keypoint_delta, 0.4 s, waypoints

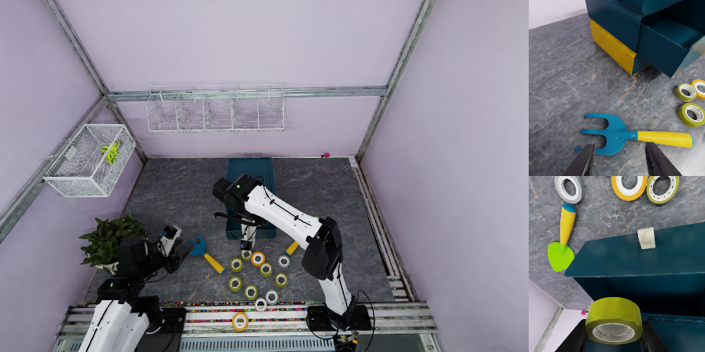R -25 707 395, 22 93 29, -95 15 26, 47. L -287 767 321, 49 54 68, 82 -2 -57, 45. Camera 899, -1 77 64, 100 1 0

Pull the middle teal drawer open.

R486500500462503516548491491 L488491504519491483521488500
